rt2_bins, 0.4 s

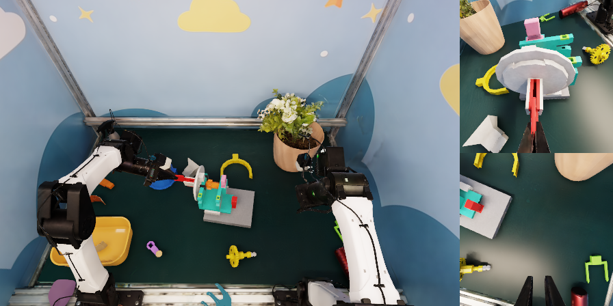R 256 -295 231, 41 10 -91, 26 -97 1, 15. L 360 128 183, -3 -89 -46, -98 12 -18, 3. Camera -117 -63 898, 63 0 -77, 0 -100 0

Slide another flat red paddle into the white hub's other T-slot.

0 128 128 128 128 128 128 216 127 121 128 128 128 128 255
